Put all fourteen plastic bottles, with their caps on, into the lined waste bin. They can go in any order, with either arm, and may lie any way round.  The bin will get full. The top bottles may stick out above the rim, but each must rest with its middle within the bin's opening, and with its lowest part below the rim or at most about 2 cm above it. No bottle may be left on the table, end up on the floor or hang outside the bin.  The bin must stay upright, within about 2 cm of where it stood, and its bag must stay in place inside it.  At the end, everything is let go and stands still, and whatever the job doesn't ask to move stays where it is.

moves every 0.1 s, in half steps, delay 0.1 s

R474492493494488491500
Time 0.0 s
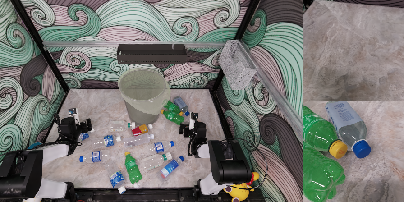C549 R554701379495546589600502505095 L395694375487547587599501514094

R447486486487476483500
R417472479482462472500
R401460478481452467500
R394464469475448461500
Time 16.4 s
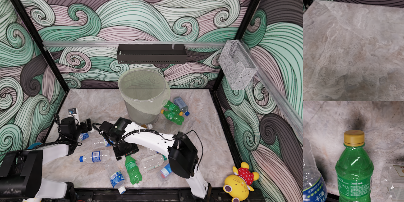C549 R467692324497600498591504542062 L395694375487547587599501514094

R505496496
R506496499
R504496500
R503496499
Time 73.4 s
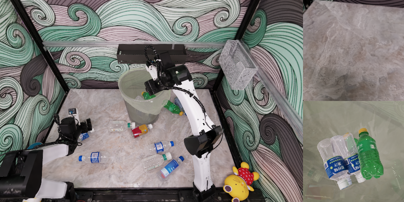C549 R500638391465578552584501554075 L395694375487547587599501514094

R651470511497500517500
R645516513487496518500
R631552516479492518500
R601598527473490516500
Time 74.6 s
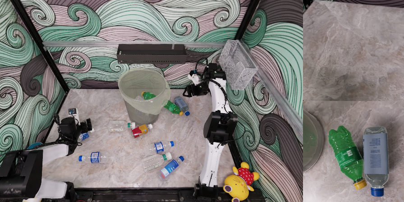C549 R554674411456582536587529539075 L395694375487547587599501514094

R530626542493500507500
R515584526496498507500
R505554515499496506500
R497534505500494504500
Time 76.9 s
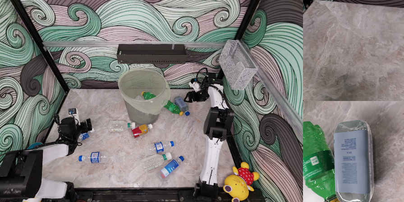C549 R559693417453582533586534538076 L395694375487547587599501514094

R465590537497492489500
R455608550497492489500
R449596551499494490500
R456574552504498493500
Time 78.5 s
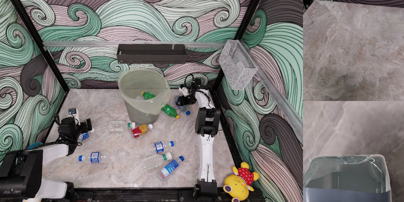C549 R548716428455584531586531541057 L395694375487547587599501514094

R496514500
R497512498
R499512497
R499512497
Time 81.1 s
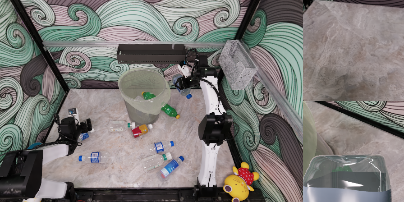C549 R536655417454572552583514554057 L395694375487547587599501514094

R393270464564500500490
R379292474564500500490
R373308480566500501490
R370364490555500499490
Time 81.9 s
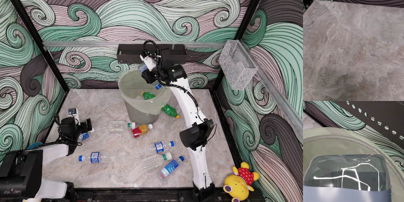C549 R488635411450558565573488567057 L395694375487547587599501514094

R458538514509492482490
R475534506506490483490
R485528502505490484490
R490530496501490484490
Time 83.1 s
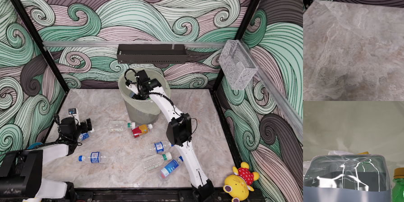C549 R476685409466585539555484582057 L395694375487547587599501514094

R503450499511498502490
R501444498511498505490
R501440498510500506490
R501440498510500506490
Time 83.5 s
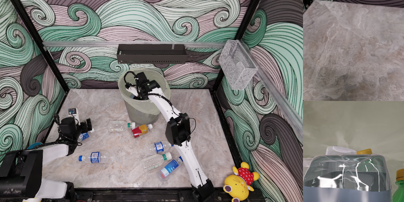C549 R477688410468586539553483583057 L395694375487547587599501514094

R502438497507500507490
R502440497507500507490
R502442497507500507490
R500446500507500507490
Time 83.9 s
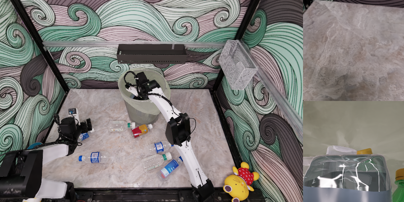C549 R477687409468587538553483583057 L395694375487547587599501514094

R498452503509500508490
R496464507507500507490
R497482505505500503490
R497498508
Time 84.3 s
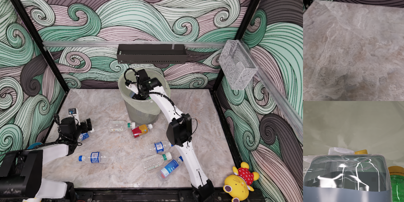C549 R477680409466585541553481583057 L395694375487547587599501514094

R499508506
R499508506
R500512504
R500512504
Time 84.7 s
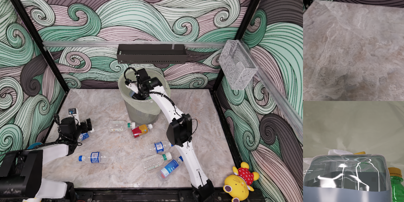C549 R477679409466584542553481582056 L395694375487547587599501514094

R500510504
R500510504
R500510504
R500512504
R501514503
R502516501
R502514501
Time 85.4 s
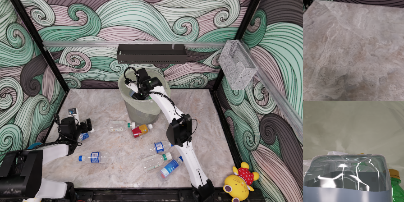C549 R476679409465584542553480582056 L395694375487547587599501514094

R500510500
R500508500
hold
hold
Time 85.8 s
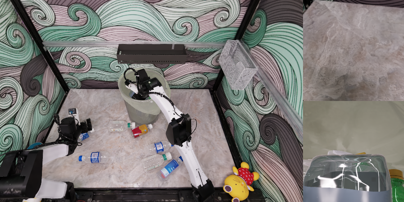C549 R476681409466584541553481582056 L395694375487547587599501514094

hold
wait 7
R501496498502502501516
R501496498502500501516
R501498498500500500515
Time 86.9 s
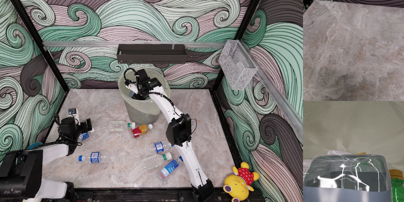C549 R476682409466585541553482582064 L395694375487547587599501514094

R501482498
R500476500
R501486498
R502492497
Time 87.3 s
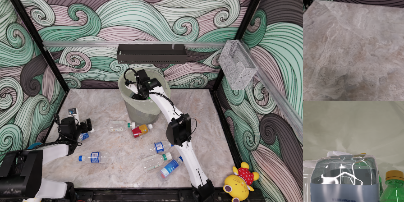C549 R476682410466584542554481582071 L395694375487547587599501514094

R494464499500502514500
R486436500501502529500
R491396504505506541500
R498364503509508550500
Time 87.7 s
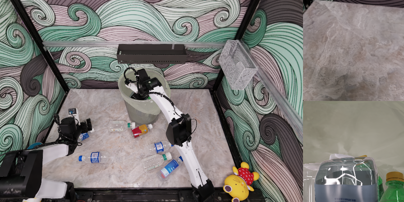C549 R475679409462583541555484582071 L395694375487547587599501514094

R526338500511516547500
R546334494510518544500
R560352471503518533500
R566372451497516524500
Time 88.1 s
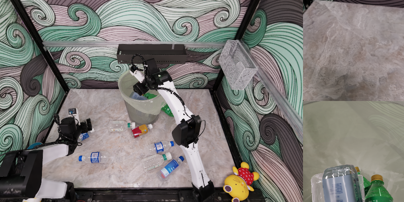C549 R480654409450570551565491576071 L395694375487547587599501514094

R571408420488512509500
R577434395479510499500
R575474384474506489500
R573504387471502482500
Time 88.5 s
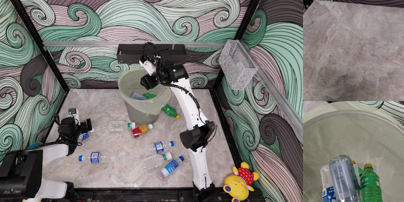C549 R492634398450568554570496571071 L395694375487547587599501514094

R550532427473502483500
R527540468481500486500
R512542496487500490500
R507538504491500492500
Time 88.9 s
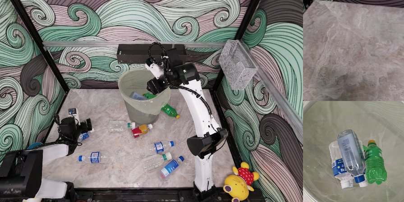C549 R499632386454574549571498570071 L395694375487547587599501514094

R503532507492500495500
R503520507495500497500
R503518507
R500516507
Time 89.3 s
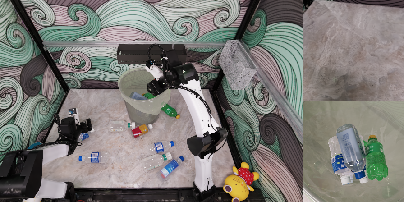C549 R499634386455576547571499570071 L395694375487547587599501514094

R499516506
R497514505
R497514505
R497510505
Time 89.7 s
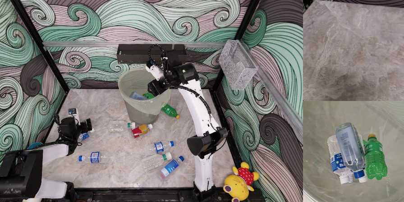C549 R500635386456577547571499570071 L395694375487547587599501514094

R498506503
hold
hold
hold
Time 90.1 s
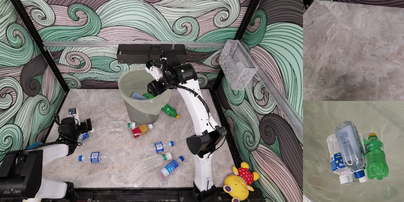C549 R499636387456577546571499570071 L395694375487547587599501514094

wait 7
R540486489502496501500
R578474480501494503500
R620496474492492505500
R638512464488488509500
R620554471480486509505
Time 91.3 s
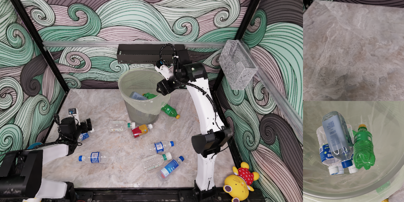C549 R514638388457579544573502569071 L395694375487547587599501514094

R593586487479482511505
R563616509479482511508
R547628522482484510506
R536634541488486509509
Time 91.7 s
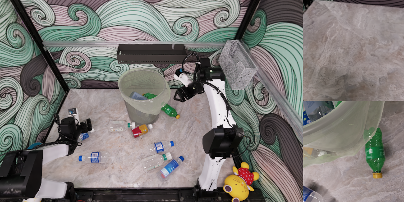C549 R534652387454583532572514568080 L395694375487547587599501514094

R532646551489490507506
R529646551491492506507
R526640549492494505500
R516618543498494503500
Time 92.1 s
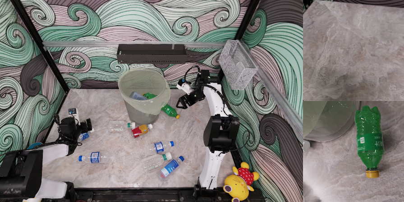C549 R541676393452585522570523567089 L395694375487547587599501514094

R510604537498494503500
R502564523501494503500
R497534512
R494512501
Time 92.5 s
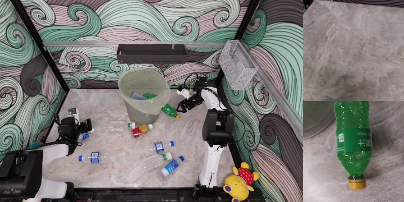C549 R544691398452585520569523568090 L395694375487547587599501514094

R493506496
R494506491
R492506490497498505500
R494504491
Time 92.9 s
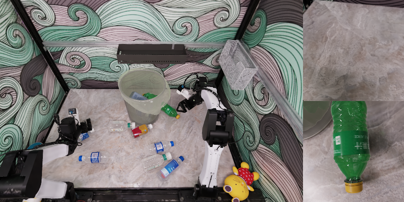C549 R544692399452585520569523569090 L395694375487547587599501514094

R494500494
R498498496
hold
hold
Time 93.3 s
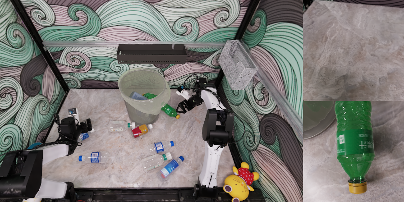C549 R543692398450585519568525569090 L395694375487547587599501514094

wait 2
R484530518500496500500
R465560537500490500500
R446590549500490500500
R433606555499492497500
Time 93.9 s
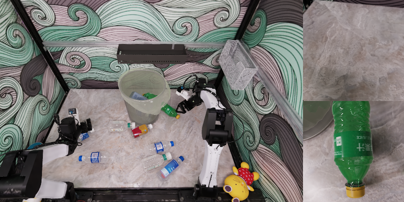C549 R542696400449584518567525570090 L395694375487547587599501514094

R427592549
R435574547506498499500
R454556544507502497500
R466548540507504497500
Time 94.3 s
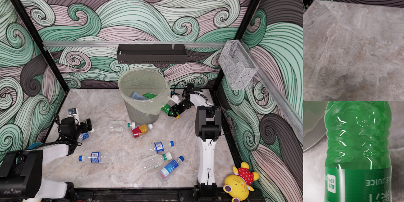C549 R532711404448584514563527573090 L395694375487547587599501514094

R477536533505506496500
R481526526505504496500
R489518521503504495460
R492516516502504497460
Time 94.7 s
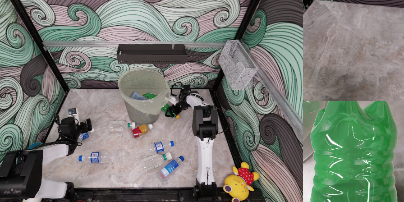C549 R528716407448584516564526573082 L395694375487547587599501514094

R494516513500504496460
R495516511500502496460
R495516508499502494460
R495516508499502494460
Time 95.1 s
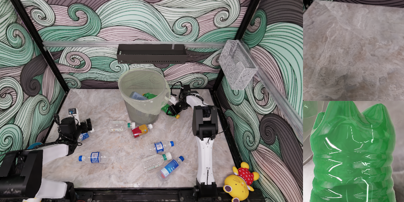C549 R528716408448583517564526572060 L395694375487547587599501514094

R508480505502504497490
R525444501504508498490
R542400500509512501490
R555356499513516501490
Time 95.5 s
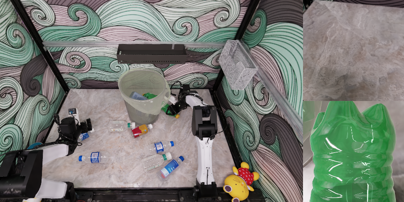C549 R528715409448584517565525572060 L395694375487547587599501514094

R563316501521520504490
R564296502526522504490
R556298497527520505490
R547312489525518506490
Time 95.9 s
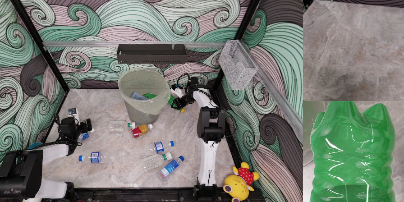C549 R536695410450582529571520567060 L395694375487547587599501514094

R538320481522518507490
R533320478521518508490
R519310474525516509490
R507302469528514508490
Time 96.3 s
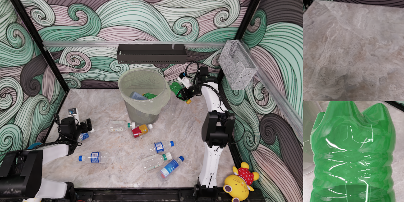C549 R542672411452577542577514563060 L395694375487547587599501514094

R478304467531512507490
R455310467532508506490
R426334468529504502490
R397354469529500499490
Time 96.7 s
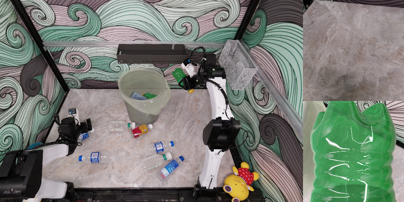C549 R539646410452568556580507560060 L395694375487547587599501514094

R386384471525498497490
R388404475524500496490
R396426485522500495490
R400448494519500496490
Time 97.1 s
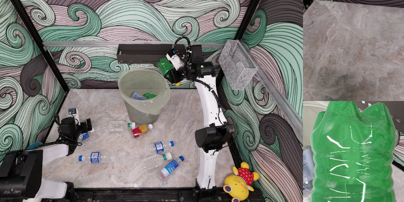C549 R518629406450561561576497565060 L395694375487547587599501514094

R405486505513500494490
R408514511508498491490
R420530519506498490490
R428532526509498489490
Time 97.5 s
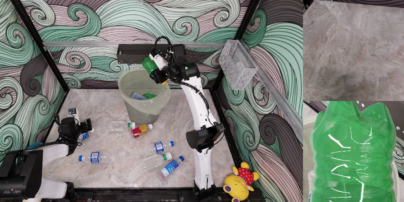C549 R499629404449561561572492569060 L395694375487547587599501514094

R446538526506498490490
R459538528506498490490
R475544529505498492490
R483548532504496490490
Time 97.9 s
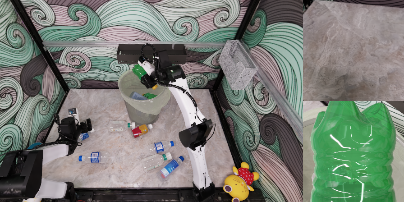C549 R488640406450566556569490572059 L395694375487547587599501514094

R491552530504496490490
R493552531504494490490
R496556528501494491490
R498556529501494491490
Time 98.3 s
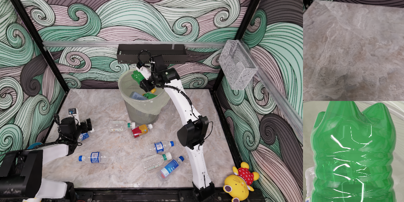C549 R487651409453571553567490574059 L395694375487547587599501514094

R502560527500494493490
R506562528498496492490
R509556527499496494490
R508548529500496496490
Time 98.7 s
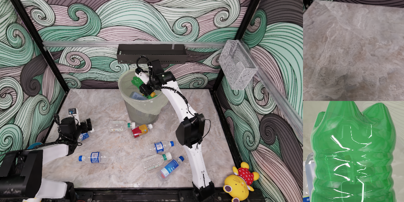C549 R486663411455576548564490576059 L395694375487547587599501514094

R508528521
R510508518504498500490
R508494514506498501490
R508490514508498503490
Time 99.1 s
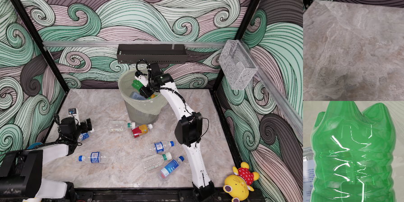C549 R486669412457578546563490577059 L395694375487547587599501514094

R507490511506498501490
R507490511506498501490
R506490509
R503490507
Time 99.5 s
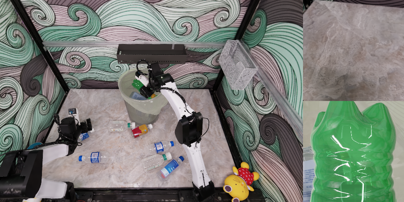C549 R487669414456577547563489577059 L395694375487547587599501514094

R501492503
R498496499
R499496497
hold
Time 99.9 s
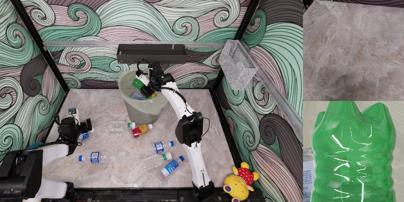C549 R487668414456576547563488577059 L395694375487547587599501514094

hold
R499496497
R501494498
R501494498
R501494498
R501494498
R501494498502500501517
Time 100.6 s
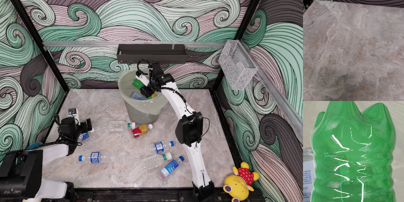C549 R487669414456576547562489577059 L395694375487547587599501514094

R501494498502500501517
R501492498502500501515
R500482500
R500480500
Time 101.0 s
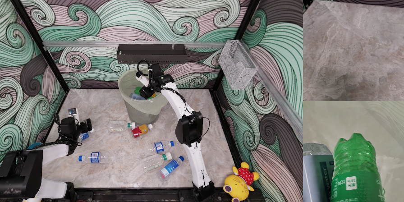C549 R487670414456577546562489577075 L395694375487547587599501514094

R500482500
R496458500506500506500
R492436497508502510500
R492402486510504514500
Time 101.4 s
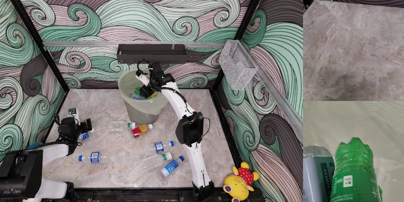C549 R487666414455575549562488577075 L395694375487547587599501514094

R496390472507506516500
R519386446501508517500
R542382429496508518500
R569416409485504512500
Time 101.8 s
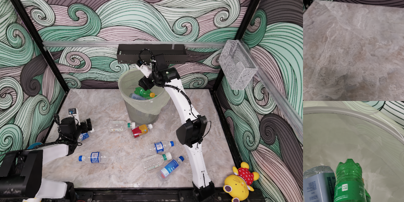C549 R487646411449565556565487575075 L395694375487547587599501514094

R589442402479502508500
R592486404471500501500
R582510410466496498500
R545532439472494496500
